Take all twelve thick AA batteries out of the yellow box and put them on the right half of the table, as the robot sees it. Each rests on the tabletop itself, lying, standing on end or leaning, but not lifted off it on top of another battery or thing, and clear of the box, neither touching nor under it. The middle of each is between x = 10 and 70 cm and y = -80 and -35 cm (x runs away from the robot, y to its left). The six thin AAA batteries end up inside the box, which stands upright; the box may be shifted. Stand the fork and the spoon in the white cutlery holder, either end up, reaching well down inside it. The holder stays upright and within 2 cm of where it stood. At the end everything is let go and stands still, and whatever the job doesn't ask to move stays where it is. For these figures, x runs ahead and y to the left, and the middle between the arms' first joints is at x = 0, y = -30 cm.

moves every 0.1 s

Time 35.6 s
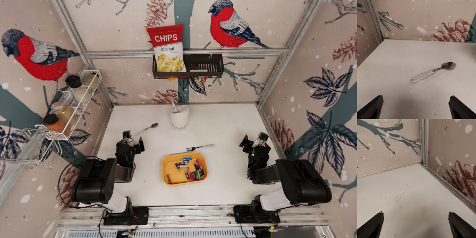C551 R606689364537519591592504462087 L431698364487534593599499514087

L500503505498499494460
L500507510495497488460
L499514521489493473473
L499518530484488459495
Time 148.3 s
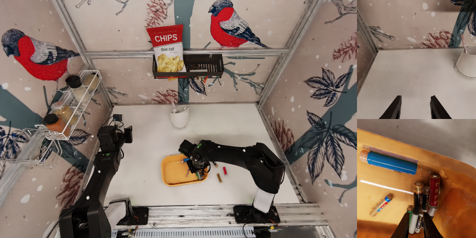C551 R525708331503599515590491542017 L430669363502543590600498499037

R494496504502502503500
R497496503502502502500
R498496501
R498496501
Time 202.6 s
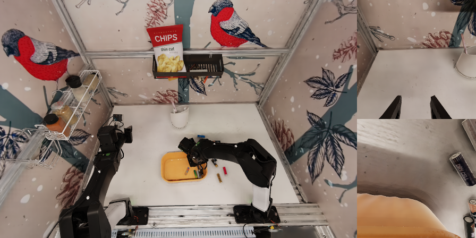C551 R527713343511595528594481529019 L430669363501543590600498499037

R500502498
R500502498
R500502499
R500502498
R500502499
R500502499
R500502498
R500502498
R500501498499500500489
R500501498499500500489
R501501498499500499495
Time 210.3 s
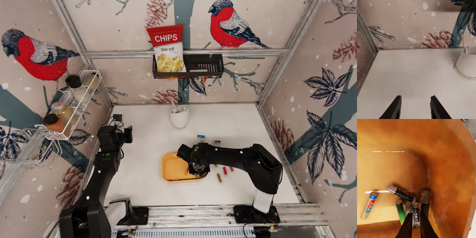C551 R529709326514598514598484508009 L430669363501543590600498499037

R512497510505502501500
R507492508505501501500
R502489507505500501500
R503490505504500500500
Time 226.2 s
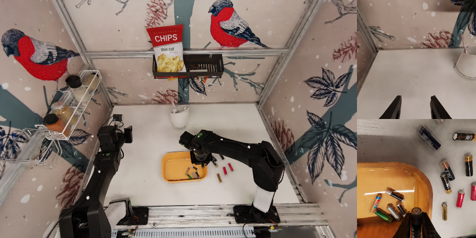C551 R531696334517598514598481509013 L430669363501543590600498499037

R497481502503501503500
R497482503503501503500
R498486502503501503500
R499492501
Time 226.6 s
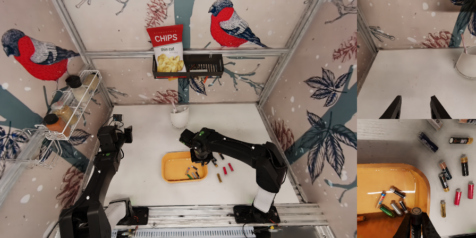C551 R530692335515598516598484509013 L430669363501543590600498499037

R500498500
hold
hold
hold
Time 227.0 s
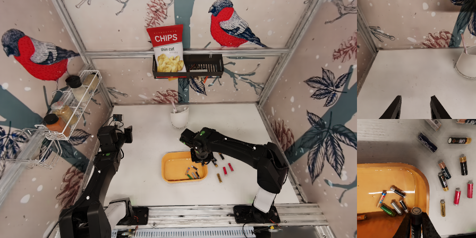C551 R530691335514598516598484508013 L430669363501543590600498499037

hold
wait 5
R506501505
R513501509499500501500
R532501519499500503500
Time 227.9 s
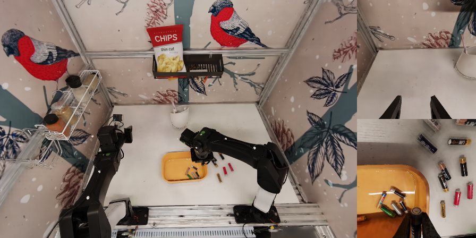C551 R532691336514598516598484508013 L430669363501543590600498499037

R550500528499499505500
R562497535499498507500
R562495539499496509500
R558503538499493510500
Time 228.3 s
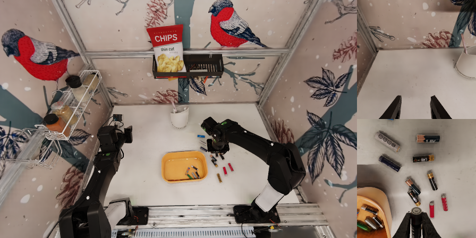C551 R553690347511598515599489501013 L430669363501543590600498499037

R556511536498491510500
R543528528498491509500
R531540524500490509500
R513553515500490507500
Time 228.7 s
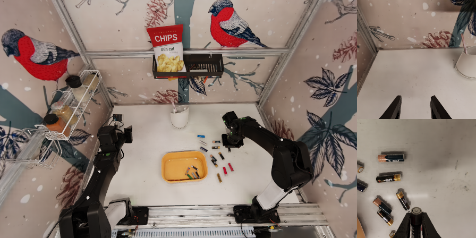C551 R571698356506599514600494502013 L430669363501543590600498499037

R501561510499491506500
R495549509501494505500
R494535510502496505500
R494521510503497505500
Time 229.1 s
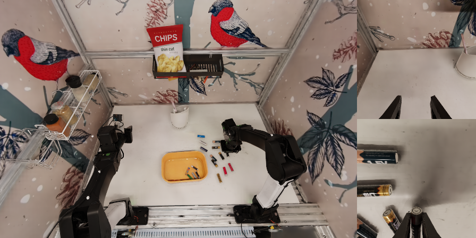C551 R571711356504599512600496507013 L430669363501543590600498499037

R494517508502497504500
R496514503500498504514
R497512499499498503513
R498510498498498503509
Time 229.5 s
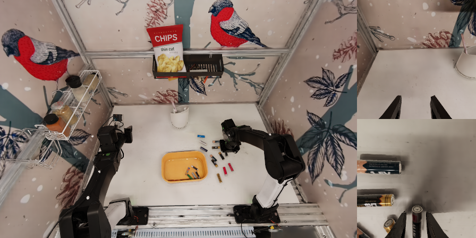C551 R571713359502599516600497507025 L430669363501543590600498499037

R498509497498498503500
R498508497498498503500
R498508496497498503500
R499498497497499502500
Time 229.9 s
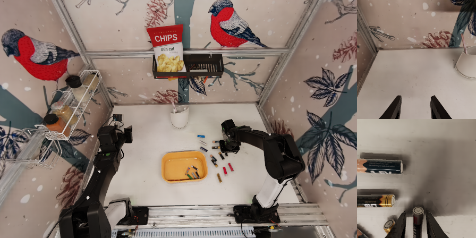C551 R570714359501599516600498509025 L430669363501543590600498499037

R500486498
R502458499500500500500
R502432500
R515413499511504499500
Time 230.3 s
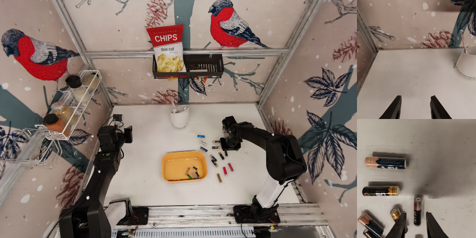C551 R570705359500599515600499509025 L430669363501543590600498499037

R529406493519507497500
R552420483529511495500
R567434479536515493500
R572450480540516493500
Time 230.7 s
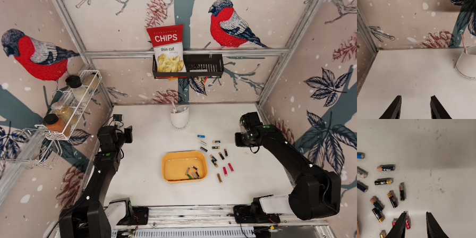C551 R585681353505590543600497496025 L430669363501543590600498499037

R569451491544514494500
R551457503539509495500
R535462509532505496500
R514472513521500497500
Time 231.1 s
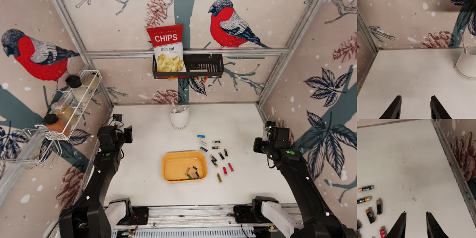C551 R602673348517571568598496480025 L430669363501543590600498499037

R504480513513498498500
R500484510509498499500
R500487507507499499500
R501489506506500500500
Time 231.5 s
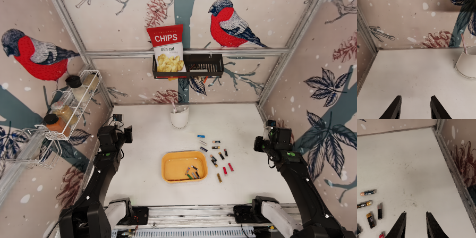C551 R602671350516568572598496482025 L430669363501543590600498499037

R501489505506500500500
R501490504505500500500
R500493502504500500500
R500496501
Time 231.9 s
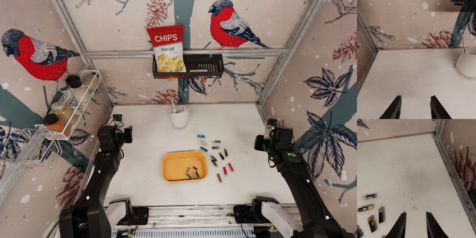C551 R603669351516565575598497482025 L430669363501543590600498499037

hold
hold
hold
hold
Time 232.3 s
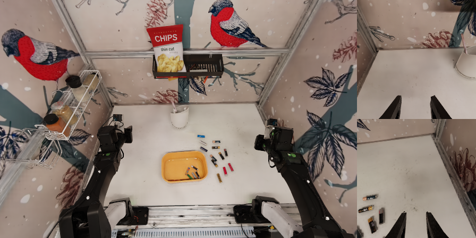C551 R603668352516564576598497482025 L430669363501543590600498499037

hold
hold
hold
hold
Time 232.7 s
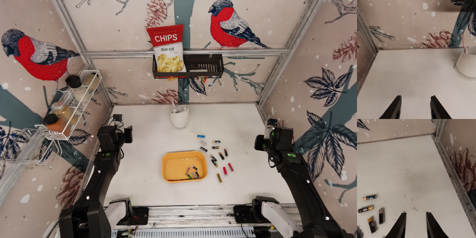C551 R603668351516564575598497482025 L430669363501543590600498499037

hold
hold
hold
hold
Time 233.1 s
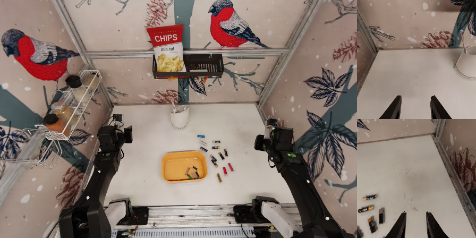C551 R603668351516564575598497482025 L430669363501543590600498499037

hold
hold
hold
hold
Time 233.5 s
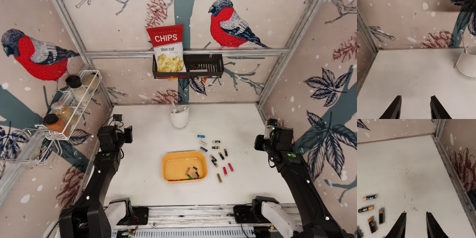C551 R603668351516564575598497482025 L430669363501543590600498499037

done
